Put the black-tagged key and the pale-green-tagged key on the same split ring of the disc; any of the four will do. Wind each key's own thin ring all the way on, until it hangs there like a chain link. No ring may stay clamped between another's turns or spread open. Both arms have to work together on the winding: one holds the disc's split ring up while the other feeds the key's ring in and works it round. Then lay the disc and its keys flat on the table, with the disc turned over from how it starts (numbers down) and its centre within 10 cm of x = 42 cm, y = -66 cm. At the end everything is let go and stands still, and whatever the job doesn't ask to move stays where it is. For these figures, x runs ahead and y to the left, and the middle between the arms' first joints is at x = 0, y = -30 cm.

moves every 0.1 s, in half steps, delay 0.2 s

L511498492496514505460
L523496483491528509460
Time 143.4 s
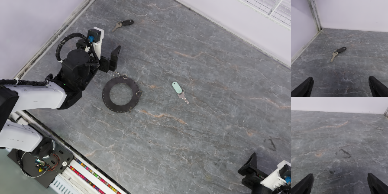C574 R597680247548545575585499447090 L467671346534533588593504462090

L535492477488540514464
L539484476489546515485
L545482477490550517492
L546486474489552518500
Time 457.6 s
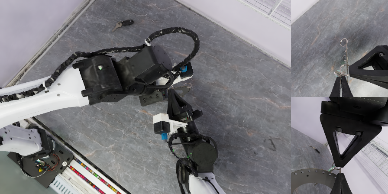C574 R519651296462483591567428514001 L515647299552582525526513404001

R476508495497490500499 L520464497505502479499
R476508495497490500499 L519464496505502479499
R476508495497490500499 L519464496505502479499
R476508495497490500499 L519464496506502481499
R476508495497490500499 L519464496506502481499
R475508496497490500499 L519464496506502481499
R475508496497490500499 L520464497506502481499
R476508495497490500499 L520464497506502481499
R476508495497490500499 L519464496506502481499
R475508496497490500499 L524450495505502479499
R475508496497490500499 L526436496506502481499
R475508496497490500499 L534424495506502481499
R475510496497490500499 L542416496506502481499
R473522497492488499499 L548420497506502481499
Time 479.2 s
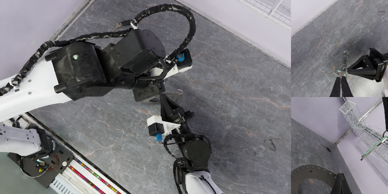C574 R514659295455492589565429527001 L513632298557579525526512404001

R511444502520504503499 L478552504495496524499
R511446502518504501499 L479534498496498515499
R508446501518504501499 L484520495497500510499
R506450501518502501499 L491512494498500507499
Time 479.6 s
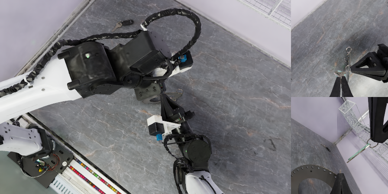C574 R514658295456492589566429526001 L512638300549583526527513405001

R500460500516500501499 L495504496
R500474500511500502499
R500488500 L504498499
R500496500 L504496499
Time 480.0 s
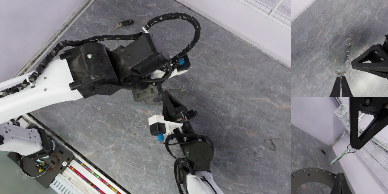C574 R515653295457486589566428521001 L509640300545586525527514405001

L504496499
L504496499
R500506500 L504496499
R500506500 L504496499
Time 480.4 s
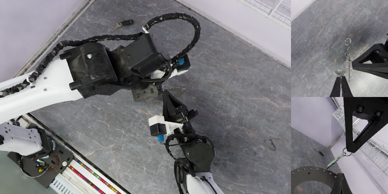C574 R515651295457483589566428519001 L509640300545586525527514405001

R500506500 L503496500
R500506500 L503496500
R500506500 L503494500
R500506500 L503494500
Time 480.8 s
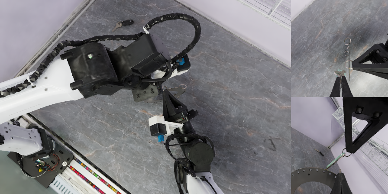C574 R515651295457483589567428519001 L509641300545586525527513405001

R500506500 L503494500
R500504500 L503496500
R500506500
R500506500
